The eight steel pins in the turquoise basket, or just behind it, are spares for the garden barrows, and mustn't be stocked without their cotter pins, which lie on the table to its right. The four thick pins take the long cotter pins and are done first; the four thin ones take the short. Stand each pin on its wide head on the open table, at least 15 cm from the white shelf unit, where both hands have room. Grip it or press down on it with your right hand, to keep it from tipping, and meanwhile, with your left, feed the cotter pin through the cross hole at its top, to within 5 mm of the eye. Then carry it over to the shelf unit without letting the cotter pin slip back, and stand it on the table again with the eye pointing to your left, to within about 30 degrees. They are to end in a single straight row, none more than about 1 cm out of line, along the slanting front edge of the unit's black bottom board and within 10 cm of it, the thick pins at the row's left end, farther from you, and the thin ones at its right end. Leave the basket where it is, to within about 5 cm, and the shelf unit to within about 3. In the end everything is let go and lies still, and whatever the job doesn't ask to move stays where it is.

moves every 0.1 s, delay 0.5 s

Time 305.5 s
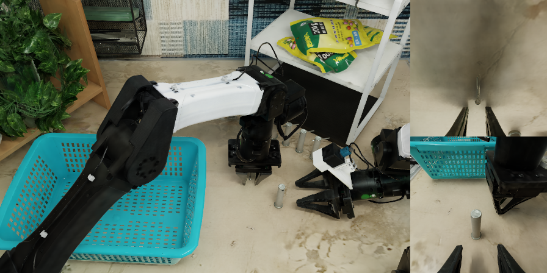C546 R545670374406531513512495599044 L522677387497600499600503498023

hold
hold
L501503501
L501506502500502500500
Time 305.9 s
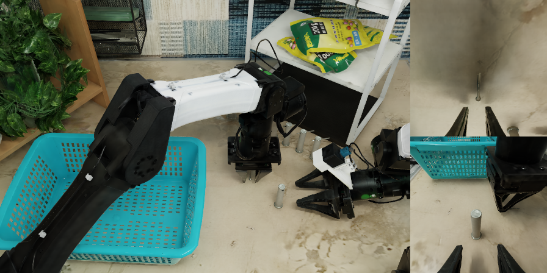C546 R545670374406531513512495599044 L522675388498600501600502499023

L501507502
L501509502
L501511501
L500513500
L499514499
L498515499
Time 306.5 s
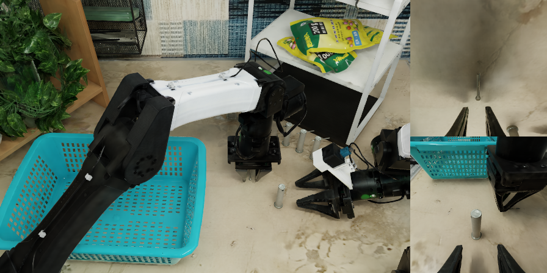C546 R545670374406531513512495599044 L522675388498600501600502498023

L498513499
L498512499
L498512498
L498512497498501502500
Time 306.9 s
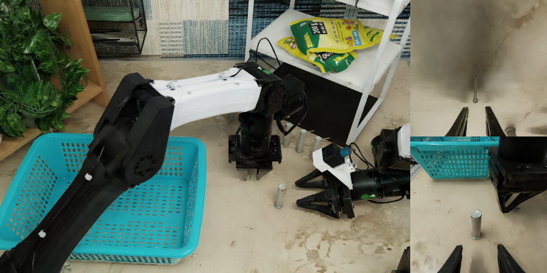C546 R545670374406531513512495599044 L523675389499600502600501497023

L498511498
L498510498
L498510498
L498510498
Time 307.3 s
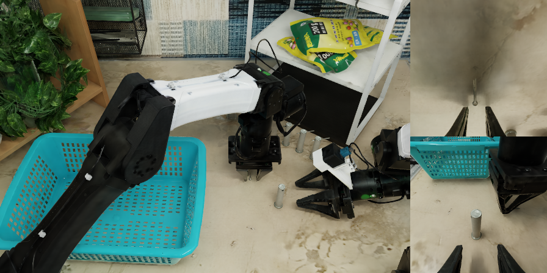C546 R545670374406531513512495599044 L523676389500600502600500497023

L498509498
L499505499
L499503499
L499503499
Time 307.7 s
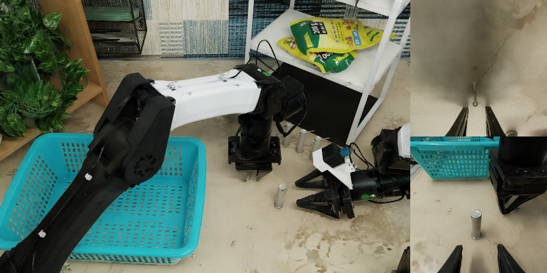C546 R545670374406531513512495599044 L523676389500600502600500497023

R498502500 L500502499500499501478
R496503500500499499500 L500500499500499501478
R490506500500497499500 L500499499499500501492
R485509499500494500500 L499497500
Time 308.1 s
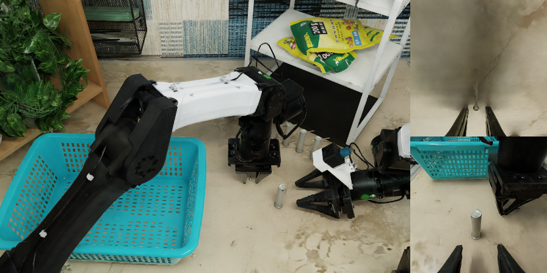C546 R545670374406531513512495599044 L523678389499600501600501496023

R480511498500492500500 L500497500
R479511500500492500500 L500497499
R480508502502493500486 L500493499
R482506503502494500486 L500490499
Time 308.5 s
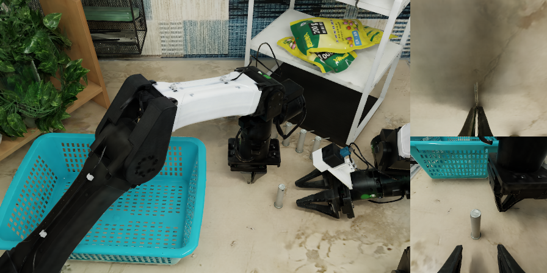C546 R544670374406531513512495599044 L523678389499600501600501496005

R487504503502496500492 L500482499
R491502504502497500500 L501476499
R495501503 L501474499
R497500503 L499477498
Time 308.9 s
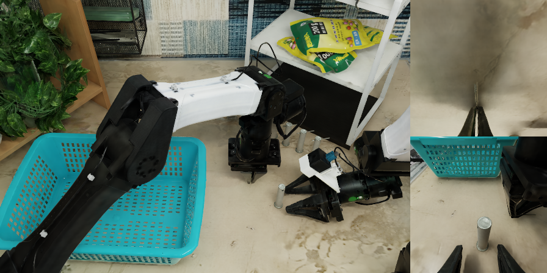C546 R537674372405531503502497600037 L523678389498600501600502496005

R497500502 L497485497
R497501501 L497491497
R497501501 L498493497
R498500501 L499494498
